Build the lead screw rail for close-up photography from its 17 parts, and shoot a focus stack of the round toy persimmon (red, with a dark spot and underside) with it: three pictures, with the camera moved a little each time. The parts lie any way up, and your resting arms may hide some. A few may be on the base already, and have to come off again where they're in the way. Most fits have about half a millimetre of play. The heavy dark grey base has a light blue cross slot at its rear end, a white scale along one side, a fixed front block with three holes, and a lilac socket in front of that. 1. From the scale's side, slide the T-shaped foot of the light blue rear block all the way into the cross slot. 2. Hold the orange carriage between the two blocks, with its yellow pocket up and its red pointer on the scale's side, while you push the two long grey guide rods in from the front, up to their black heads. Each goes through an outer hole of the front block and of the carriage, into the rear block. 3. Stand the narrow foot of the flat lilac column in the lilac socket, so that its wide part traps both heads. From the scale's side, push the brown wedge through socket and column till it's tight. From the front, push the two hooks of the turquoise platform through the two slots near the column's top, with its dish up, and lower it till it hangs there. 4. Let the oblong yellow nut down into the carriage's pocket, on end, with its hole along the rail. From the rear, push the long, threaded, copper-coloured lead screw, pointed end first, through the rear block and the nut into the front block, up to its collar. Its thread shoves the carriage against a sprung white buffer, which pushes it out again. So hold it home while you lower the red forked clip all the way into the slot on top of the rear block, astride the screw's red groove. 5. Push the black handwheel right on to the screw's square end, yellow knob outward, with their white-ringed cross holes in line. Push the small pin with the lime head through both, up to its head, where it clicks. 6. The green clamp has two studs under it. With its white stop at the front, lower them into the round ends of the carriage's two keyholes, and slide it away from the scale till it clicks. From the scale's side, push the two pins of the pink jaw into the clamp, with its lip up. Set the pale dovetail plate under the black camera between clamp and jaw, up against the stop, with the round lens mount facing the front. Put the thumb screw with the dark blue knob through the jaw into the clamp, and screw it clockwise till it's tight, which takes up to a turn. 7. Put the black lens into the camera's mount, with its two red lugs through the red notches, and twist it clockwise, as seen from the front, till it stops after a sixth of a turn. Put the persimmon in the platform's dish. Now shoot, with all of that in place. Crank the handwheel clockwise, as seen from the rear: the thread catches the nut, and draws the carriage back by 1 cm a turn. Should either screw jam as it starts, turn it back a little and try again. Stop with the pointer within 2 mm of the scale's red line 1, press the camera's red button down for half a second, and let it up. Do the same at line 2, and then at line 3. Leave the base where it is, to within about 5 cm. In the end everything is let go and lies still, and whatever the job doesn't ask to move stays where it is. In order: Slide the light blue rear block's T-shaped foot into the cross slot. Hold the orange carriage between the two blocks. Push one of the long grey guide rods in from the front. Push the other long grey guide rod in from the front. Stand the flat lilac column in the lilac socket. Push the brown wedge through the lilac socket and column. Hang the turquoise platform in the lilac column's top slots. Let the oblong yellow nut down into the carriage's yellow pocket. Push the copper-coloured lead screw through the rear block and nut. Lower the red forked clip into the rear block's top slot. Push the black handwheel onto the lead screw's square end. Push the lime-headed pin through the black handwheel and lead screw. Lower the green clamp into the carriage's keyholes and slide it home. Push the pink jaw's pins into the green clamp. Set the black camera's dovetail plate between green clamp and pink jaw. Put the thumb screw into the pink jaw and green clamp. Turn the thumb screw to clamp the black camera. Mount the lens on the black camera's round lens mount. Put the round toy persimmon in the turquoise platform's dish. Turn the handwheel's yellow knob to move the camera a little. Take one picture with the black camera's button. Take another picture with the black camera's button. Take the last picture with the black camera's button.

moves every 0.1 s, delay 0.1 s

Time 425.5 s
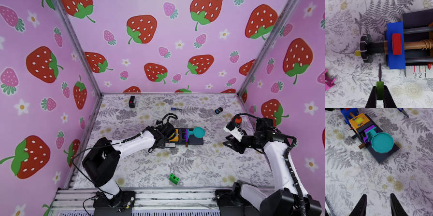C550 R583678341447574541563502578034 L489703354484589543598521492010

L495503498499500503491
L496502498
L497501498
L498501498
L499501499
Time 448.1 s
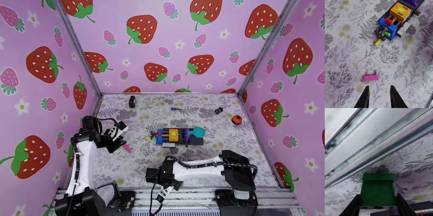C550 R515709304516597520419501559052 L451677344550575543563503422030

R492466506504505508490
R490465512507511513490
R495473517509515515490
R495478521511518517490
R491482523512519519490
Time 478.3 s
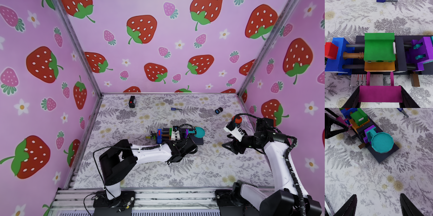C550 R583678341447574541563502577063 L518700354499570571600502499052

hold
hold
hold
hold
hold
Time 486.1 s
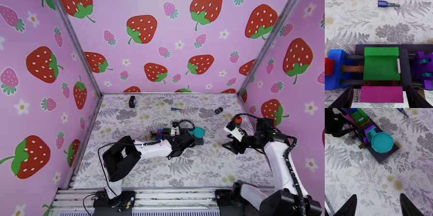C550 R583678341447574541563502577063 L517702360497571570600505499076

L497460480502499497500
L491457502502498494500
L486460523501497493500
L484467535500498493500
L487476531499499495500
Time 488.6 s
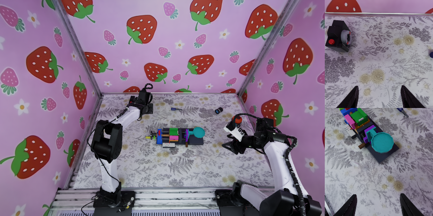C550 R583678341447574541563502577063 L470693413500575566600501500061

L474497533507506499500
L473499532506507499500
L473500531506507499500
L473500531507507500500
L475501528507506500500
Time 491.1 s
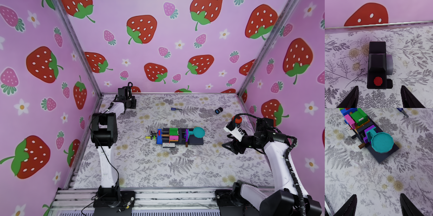C550 R583678341447574541563502577063 L443703434503571571600503492061

hold
hold
hold
L499502499
L499502499
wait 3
L500503501
L501505502
L501507503
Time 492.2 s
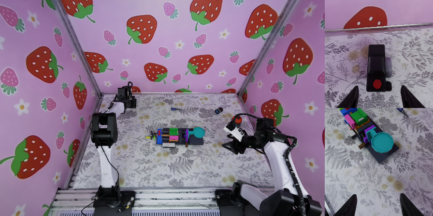C550 R583678341447574541563502577063 L443704435504571571600503492061

L501508504500501500500
L501507505
L501504505
L502502507
L502501508
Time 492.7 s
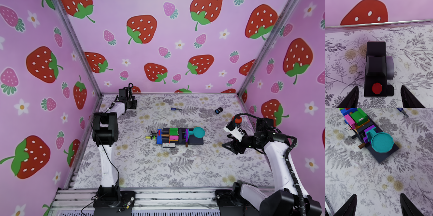C550 R583678341447574541563502577063 L443708436504572569600502492061

L503501508
L503503507
L504504507
L504503507
L505503508
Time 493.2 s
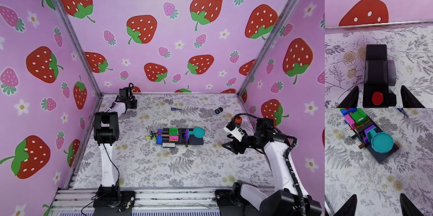C550 R583678341447574541563502577063 L443710438504571570600502492061

L506503508
L506502507
L505504506
L505504506
L505504507
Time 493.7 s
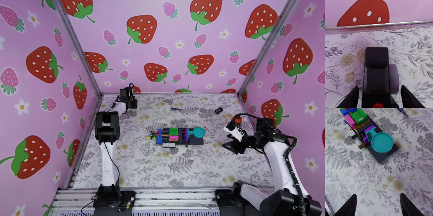C550 R583678341447574541563502577063 L443712440504571570600503492061

L502501506
L500499504
L500497503
L502497502
L504498501
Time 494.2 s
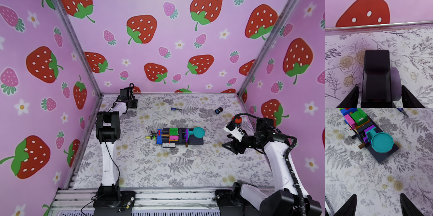C550 R583678341447574541563502577063 L443712441504571570600503492061

L504499501
L504499501
L504499501
L503499501
hold
L501499501501500500460
L500499501501500500460
L500500500500500500460
L500500500500500500460
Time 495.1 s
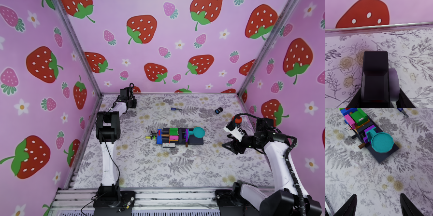C550 R583678341447574541563502577063 L444712442504571571600502492044

L500500500500500500460
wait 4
L501480503503500500490
L502460505506501500490
L514441504508500499490
L525422504510498499490
L523423505511498499490
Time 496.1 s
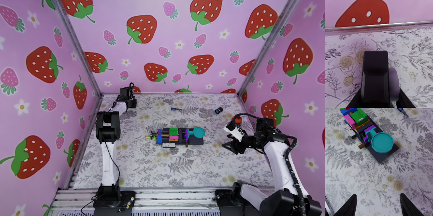C550 R583678341447574541563502577063 L445711441504573569600503492044

L518426506513499498490
L521433500511498498490
L526442491508497497490
L530448486505496497490
L538449481505497497490
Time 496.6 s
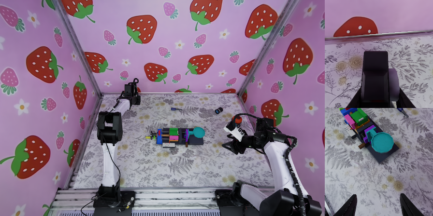C550 R583678341447574541563502577063 L454701440504570571600502492044

L541449479505497497490
L537451479504496497490
L532452478504495497490
L530453476505494497490
L528455475505494497490
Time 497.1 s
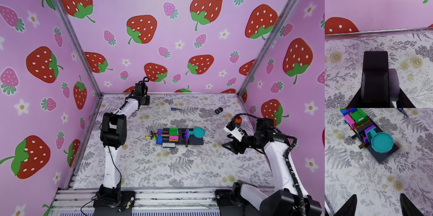C550 R583678341447574541563502577063 L472695432506572569600500491044

L529456473505494497490
L530456472505494497490
L528458471505494497490
L526459469505494497490
L525460468505494497490
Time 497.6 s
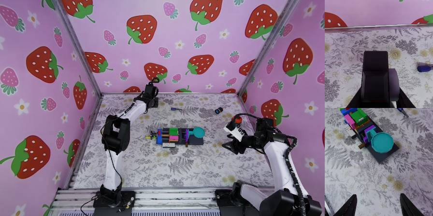C550 R583678341447574541563502577063 L486690422506573568600499492044

L523462468504494498490
L522463467505493498490
L521465465505493498490
L519466464504493498490
L518466463505493498490
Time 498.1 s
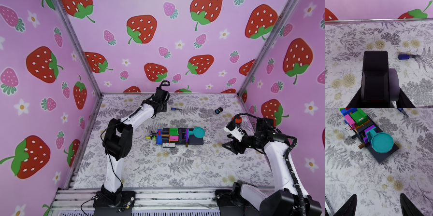C550 R583678341447574541563502577063 L500686408505574567600498494044

L516467462505493498490
L513469462505493498490
L512470461505493498490
L511472460506493498490
L509473460506493499490
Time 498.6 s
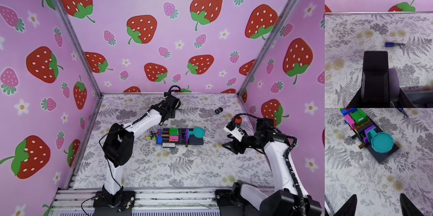C550 R583678341447574541563502577063 L510684395505574567600498495044

L508474459506493499490
L507475459507493499490
L504477460507492499490
L500479463507492499490
L497480468507492499490
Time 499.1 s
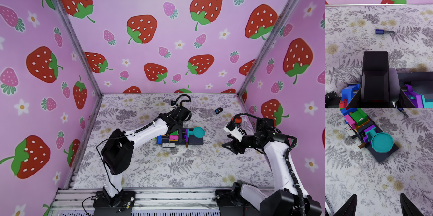C550 R583678341447574541563502577063 L519684377504573568600499495044

L493481474507493500490
L491481479507493500490
L490479486507493499490
L490481489507494499490
L490482490507494499490
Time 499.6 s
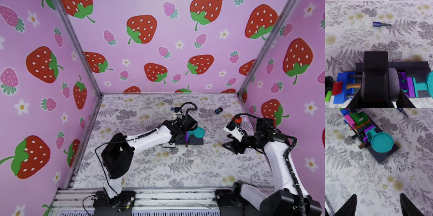C550 R583678341447574541563502577063 L521685370502572569600500497044

L490483491508495499490
L492483491508495498490
L493482493508496497490
L493479496508496497490
L494476499508496497490
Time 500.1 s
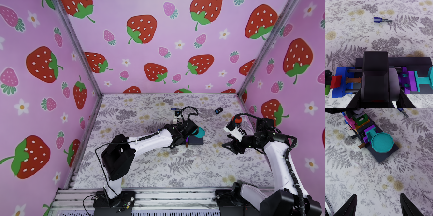C550 R583678341447574541563502577063 L521688367501572569600501497044

L495474502507496497490
L494474502507496497490
L494474502507497497490
L494474502507497497490
L494474502507497497490
L494474502507497497490
L494475502507497497490
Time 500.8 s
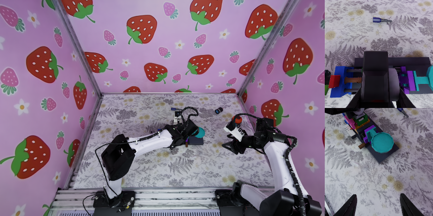C550 R583678341447574541563502577063 L521687367502571570600500498044

L494477501506497498490
L495484501505497499490
L497494500502498500490
hold
L500503499
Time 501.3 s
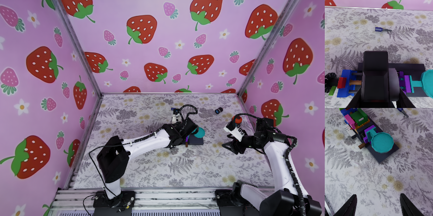C550 R583678341447574541563502577063 L520680368502567574600497500044

L500504499
L500504499
L500503499
L500503500
L501503500
L501502500
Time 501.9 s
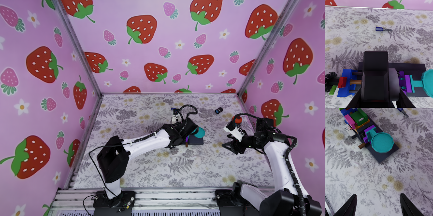C550 R583678341447574541563502577063 L519680367501567574600498501044

L501502500
L502502500
L502502501
L502502501
L502502501
L502502500
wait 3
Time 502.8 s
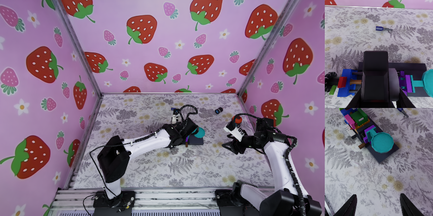C550 R583678341447574541563502577063 L520681367501567574600498501044

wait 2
L500503499
L500506499499500501490
L499509498
L499509498
L499510498
L498512498499500501490
L498515497498500502490
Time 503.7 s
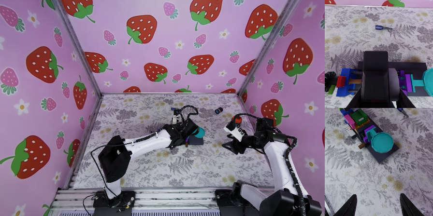C550 R583678341447574541563502577063 L520682367501567574600498500044

L497516497498500502490
L497517496497500503490
L496518495497500502490
L496517495497501502490
L496518495497501502490
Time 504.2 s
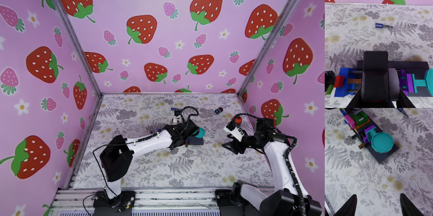C550 R583678341447574541563502577063 L520685367500569573600500500044

L496518495497501502490
L497517495498501502490
L497518495497501502490
L497518495497501502490
L497517495497501502490
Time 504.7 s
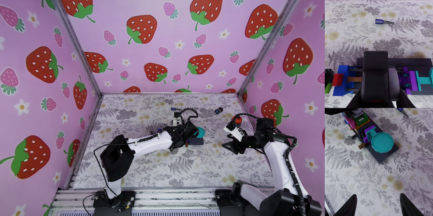C550 R583678341447574541563502577063 L520688366500570572600501500044

L496512496498500502490
L495507497500499502490
L494505498
L494505498
L494505499
L494505499
L494505499
L494505499
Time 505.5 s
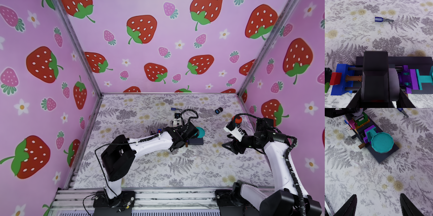C550 R583678341447574541563502577063 L520689366500570571600501499044

L495503499
L497500500
L498498501
L499498501
hold
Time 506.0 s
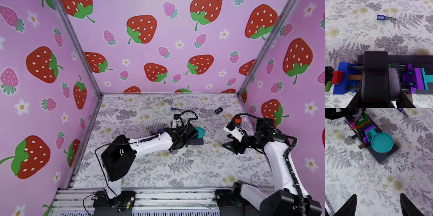C550 R583678341447574541563502577063 L519690365498570571600503500044

hold
L499500501
L499501501
L497502502
L497501503
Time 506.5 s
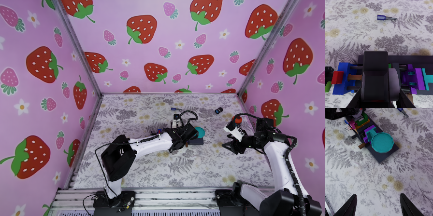C550 R583678341447574541563502577063 L519691365498570571600503500044

L497501504
L497500504
L498501503
L497503502
L498503500
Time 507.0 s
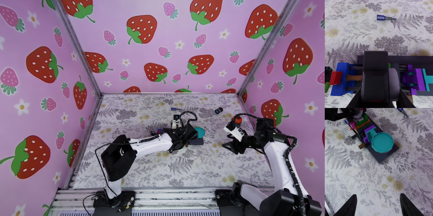C550 R583678341447574541563502577063 L519691366498569572600502500044

L500502499
L498500499
L496498501
L496497502
L498499499
L499501498
L499501498
L499501498
L498501499
L498501499
L497501500
L497501500
L498501499
L499501498
L499501498
L499501498
L499501498
L499501498
L499501498
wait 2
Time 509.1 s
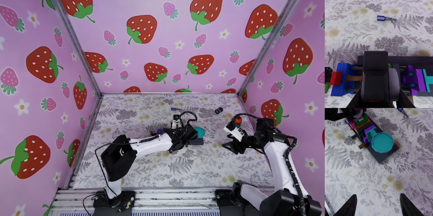C550 R583678341447574541563502577063 L519691365498569572600502500044

hold
hold
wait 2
L501499503
L501499506
L500498507
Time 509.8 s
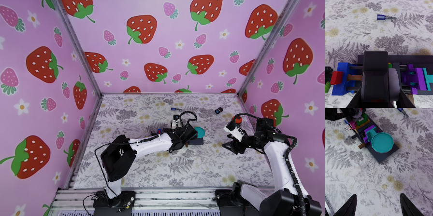C550 R583678341447574541563502577063 L519691365498571571600503499044

L503498507
L505498508
L506498508502498499490
L509498509503498498490
L508499509504498498490
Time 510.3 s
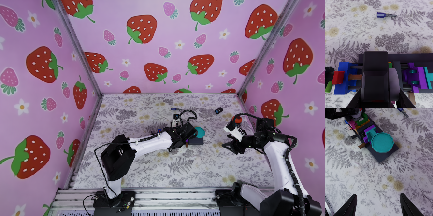C550 R583678341447574541563502577063 L518691365498572569600504498044

L507500508504498498490
L507500508504498498490
L507500508504498498490
L504500508504498497490
L502500508505498497490
L503501508504498497490
L504501507504498498490
L503501507504498498490
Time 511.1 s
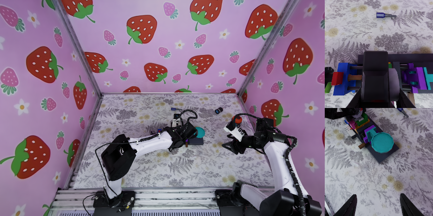C550 R583678341447574541563502577063 L519691366498572569600504498044

L503501507504498498490
L503501507504498498490
L503501507504498498490
L503501506503498498490
L502501506503498499490
L501501505502498499490
L499500503
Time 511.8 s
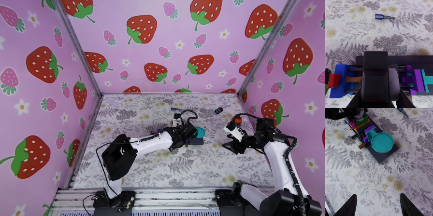C550 R583678341447574541563502577063 L520691367499571570600502499044

hold
hold
hold
L499500501501499500525
L499500501501499500525
L499500501501499500523
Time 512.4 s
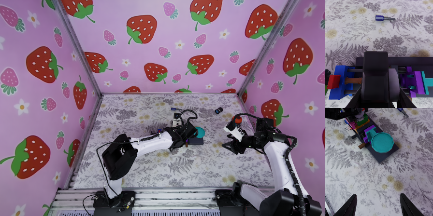C550 R583678341447574541563502577063 L520690368499569572600501500067

L499504497
L499506495497501502500
L499506495497501502500
L499506495497501502500
L500506495497501502500
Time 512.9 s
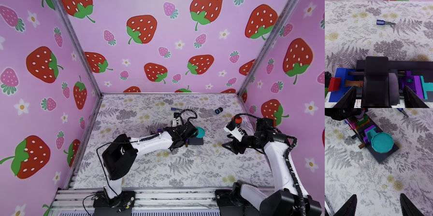C550 R583678341447574541563502577063 L519690368498568573600501501068

L500505496497501501500
L501504497
L502502498
L503500499
L502500500
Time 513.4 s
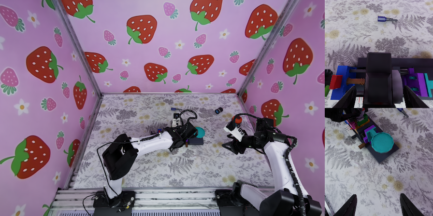C550 R583678341447574541563502577063 L519692367497570571600503501068

L502499500
L502498501
L501498501
L501498501
L501498501
L501498501
L501498501
L501498501
L501498501
L501498501
L501498501
L501498501
L501498501
L501498501
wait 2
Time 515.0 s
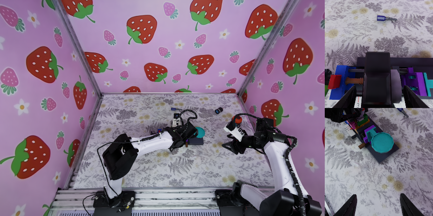C550 R583678341447574541563502577063 L519692367498570571600502501068

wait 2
L502491493
L504483486502500499500
L502476479
L500471473
L496469468508499498500
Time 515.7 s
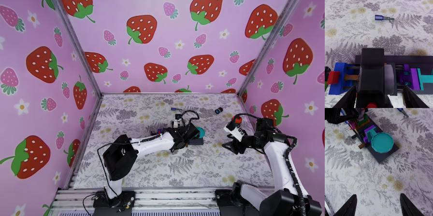C550 R583678341447574541563502577063 L522688362499570571600502499068

L494468466514498496500
L491482467520498496500
L491497471522497497500
L490515482523497499460
L491522489523497499460
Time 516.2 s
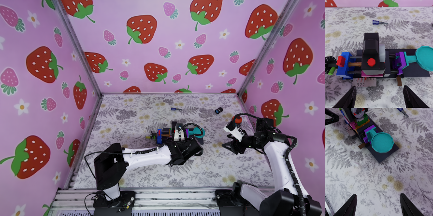C550 R583678341447574541563502577063 L521687349502557582600501496050

L492518494520497499460
L494517504517496499478
L494517510514496500487
L491519512511496501500
L490517510509497502500
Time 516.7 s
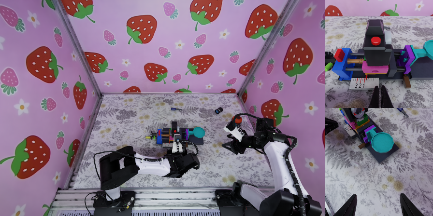C550 R583678341447574541563502577063 L520698349501542591600501498004

L492511511506498501500
L492508512505498501500
L493507511503499502500
L493509508502499503500
L493511506501500504500
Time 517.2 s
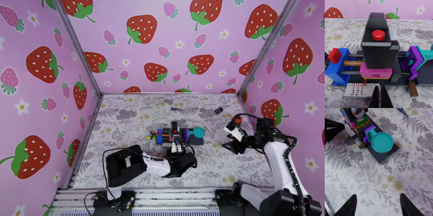C550 R583678341447574541563502577063 L520701353501538593600499500004

L492512505500500504500
L492508503500500503500
L493504502
L494504500
L493504499
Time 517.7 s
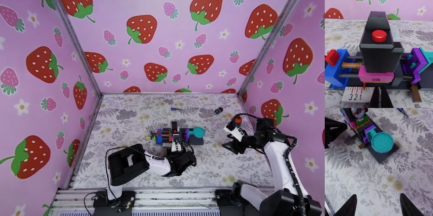C550 R583678341447574541563502577063 L519701354500537593600499500004

L493504499
L493504499
L493504499
L493505499
L494503499
L497501500
hold
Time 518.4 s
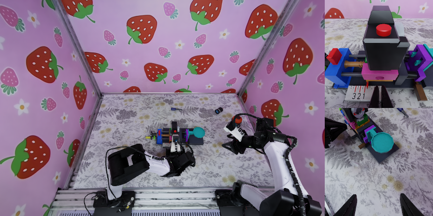C550 R583678341447574541563502577063 L518703354499538593600502500004

hold
L500498500
hold
hold
L500498500
L500498500
L500498500
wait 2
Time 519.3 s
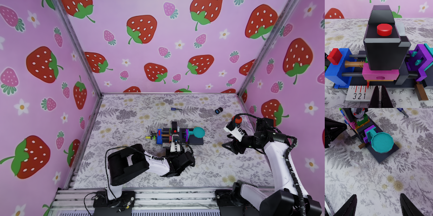C550 R583678341447574541563502577063 L518703354500538593600502500004

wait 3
L501499502
L502498505501500499500
L504497507
L504497506
L505497507
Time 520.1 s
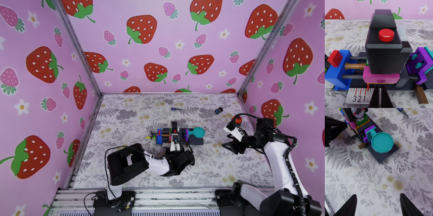C550 R583678341447574541563502577063 L517702355499537593600501501004

L506497508501501499500
L507497509
L507497510
L507498510
L507499509
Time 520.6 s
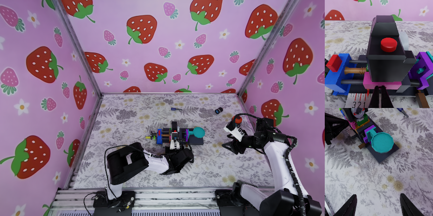C550 R583678341447574541563502577063 L517701358500536593600500500004

L508499509
L508500510
L508501509
L507502510
L507501512
